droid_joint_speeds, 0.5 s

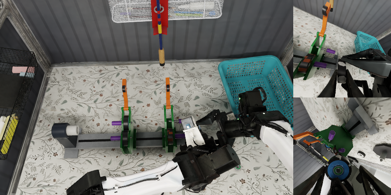R joints 4 90 62 -43 -52 61, 307 -141 164, 11 81 -58, -68 -37 -64, 79. L joints -70 119 97 -34 -50 -72, 295 -121 185, 85 -8 -53, 13 -93 35, 18. Camera -16 -7 924, 53 7 -85, 2 -100 -7

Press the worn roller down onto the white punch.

[-0.01, -0.01, -0.01, 0.02, 0.00, 0.01, 0.13, 0.00, 0.00, 0.00, 0.00, 0.00, 0.00, 0.86]
